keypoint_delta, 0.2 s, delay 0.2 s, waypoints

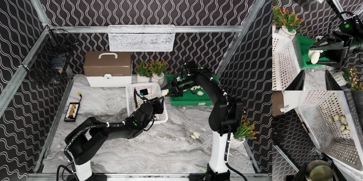R 162 691 552, -82 57 2, 51 75 -42, 41. L 124 679 493, 54 12 83, 68 -65 -35, 37. Camera 884, 0 78 63, 100 0 0

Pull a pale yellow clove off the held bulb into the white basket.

R500504499504506495496494501 L500505500503499499497505501
